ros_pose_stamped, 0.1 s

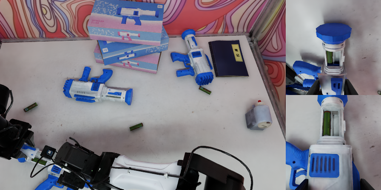R 187 197 52, 22 62 -75, 94 -34 0, 68. L 223 307 113, -11 -14 -98, 94 -34 -5, 34. Camera 20 -17 795, 49 -3 -87, -3 -100 2
right_pose: {position: {x: 0.1870, y: 0.1972, z: 0.0517}, orientation: {x: -0.767, y: -0.538, z: -0.287, w: 0.201}}
right_gripper: {position: 0.0677}
left_pose: {position: {x: 0.2233, y: 0.3071, z: 0.1125}, orientation: {x: 0.814, y: 0.575, z: -0.085, w: 0.028}}
left_gripper: {position: 0.0338}

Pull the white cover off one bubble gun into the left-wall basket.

right_pose: {position: {x: 0.1811, y: 0.1803, z: 0.0277}, orientation: {x: -0.780, y: -0.547, z: -0.248, w: 0.174}}
right_gripper: {position: 0.0260}
left_pose: {position: {x: 0.2229, y: 0.3065, z: 0.1133}, orientation: {x: 0.814, y: 0.574, z: -0.084, w: 0.029}}
left_gripper: {position: 0.0000}
